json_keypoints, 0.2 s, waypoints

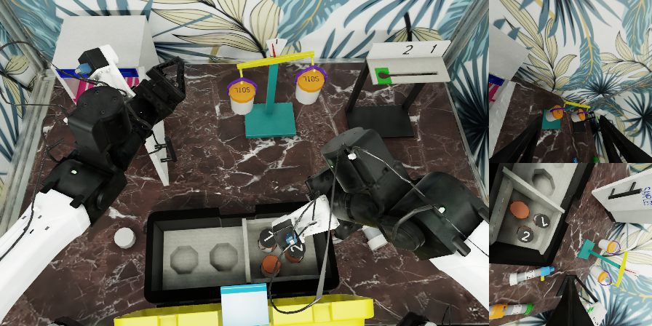R 232 -119 260, 43 32 -84, 71 45 53, 0. L 428 131 333, 94 -31 -15, -10 -66 74, 81. Camera -3 -2 843, 45 0 -89, -1 -100 0
{"right": {"points": [180.9, -157.7, 361.2, 225.2, -123.7, 254.6, 239.5, -114.6, 265.3]}, "left": {"points": [315.1, 168.0, 350.9, 422.5, 97.2, 370.8, 432.8, 164.0, 295.4]}}

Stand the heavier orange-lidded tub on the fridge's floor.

{"right": {"points": [180.3, -157.6, 361.3, 225.3, -124.1, 254.8, 239.7, -115.2, 265.5]}, "left": {"points": [322.0, 89.8, 307.5, 428.2, 14.4, 300.8, 440.5, 104.8, 255.3]}}
